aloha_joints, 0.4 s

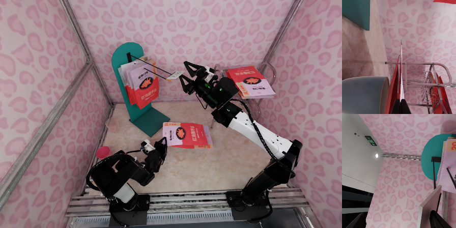R joints 41 92 95 18 -3 91, 379 24 544, 68 64 35, 25 24 -94, 69. L joints -44 87 9 73 -26 -91, 299 119 140, 95 -30 -9, 8 -3 100, 3. Camera -145 95 870, 66 -2 -75, -3 -100 0
[-0.772, 1.518, 0.165, 1.275, -0.457, -1.588, 0.03, 0.710, 1.612, 1.662, 0.312, -0.053, 1.587, 0.73]

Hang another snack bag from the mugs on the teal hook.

[-0.714, 0.931, 0.320, 0.587, -0.358, -1.372, 0.00, 0.710, 1.612, 1.662, 0.312, -0.053, 1.587, 0.73]
